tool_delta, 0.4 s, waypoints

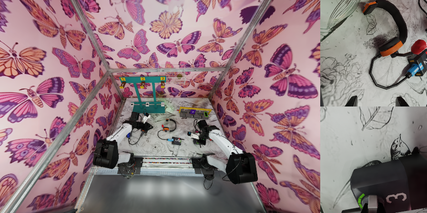R 322 821 263, -1 100 2, 37 -1 93, 9. L -106 758 377, 72 66 22, 65 -53 -55, 40. Camera 872, -2 78 63, 100 2 0

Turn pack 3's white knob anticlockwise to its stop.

R498501500500499460494 L521535509481511522501
